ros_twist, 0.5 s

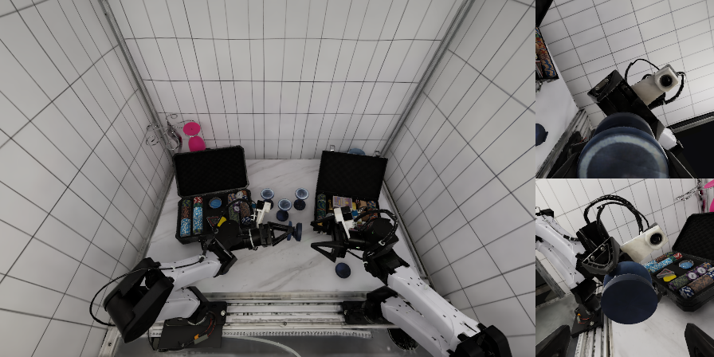R 175 -87 261, 16 99 -1, 93 -15 -34, 92. L 189 -5 257, 15 -98 10, -32 5 95, 61. Camera -122 66 892, 64 -1 -77, -1 -100 0

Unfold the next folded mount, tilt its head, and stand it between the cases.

right_twist: {linear: {x: 0.004, y: 0.030, z: 0.002}, angular: {x: 0.00, y: 0.01, z: 0.00}}
right_gripper: {position: 0.092}
left_twist: {linear: {x: 0.000, y: 0.000, z: 0.004}, angular: {x: -0.01, y: -0.01, z: 0.00}}
left_gripper: {position: 0.020}
